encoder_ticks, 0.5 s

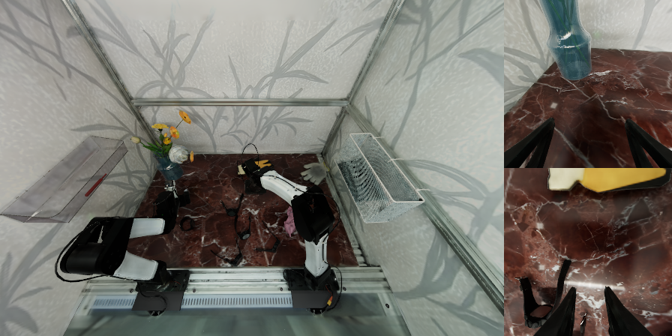R joints 34 114 88 -45 4 31, 385 -66 87, 30 12 -94, 4 -99 -12, 38. L joints -1 90 22 42 -16 -4, 376 344 80, 86 26 -43, 25 -96 -8, 92. Camera -53 -58 800, 64 0 -77, 0 -100 0
2431,3341,3049,1535,2090,2396,38,2040,3069,2296,2521,1861,2008,92

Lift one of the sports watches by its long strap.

2517,3503,3328,1253,2076,2553,37,2040,3069,2296,2521,1861,2008,92
